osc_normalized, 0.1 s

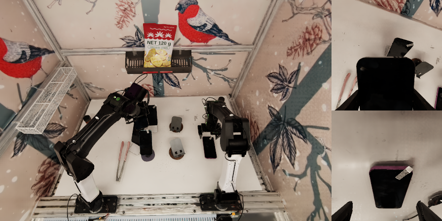R 341 -304 59, -21 -1 -98, -6 -100 2, 91. L 378 99 278, 54 -1 -84, 24 -95 17, 72. Camera -120 -48 902, 63 0 -78, -2 -100 -2

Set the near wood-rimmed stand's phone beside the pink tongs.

[0.015, 0.047, 0.026, -0.001, -0.032, 0.004, -0.99, 0.001, 0.054, -0.015, 0.008, 0.013, -0.001, -0.20]
